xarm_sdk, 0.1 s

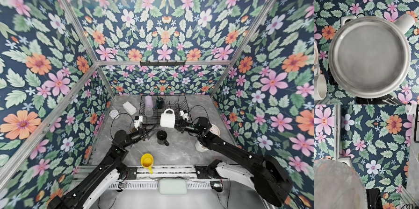R 249 -30 247, 30 95 -4, 6 -6 -100, 8. L 198 79 278, 41 -91 7, -15 0 99, 94. Camera -48 64 801, 63 0 -77, -1 -100 0
right.set_servo_cartesian([248.9, -30.0, 247.3, -92.0, -4.2, -17.4])
right.set_gripper_position(71)
left.set_servo_cartesian([198.1, 79.1, 278.3, 86.1, -7.8, 24.7])
left.set_gripper_position(842)

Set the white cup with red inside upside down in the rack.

right.set_servo_cartesian([249.0, -29.9, 244.8, -92.6, -3.9, -17.4])
right.set_gripper_position(0)
left.set_servo_cartesian([198.2, 79.1, 278.1, 86.2, -7.8, 24.7])
left.set_gripper_position(850)
